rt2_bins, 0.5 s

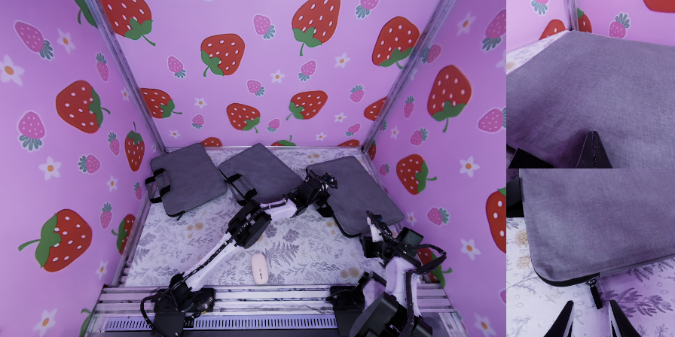R 191 -377 54, 65 3 -76, 4 -100 0, 33. L 431 -275 51, 55 -75 -37, -80 -59 0, 0. Camera -123 63 879, 64 0 -77, -1 -100 -1

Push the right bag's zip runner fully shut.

0 128 129 128 128 129 128 162 129 127 152 127 128 128 255
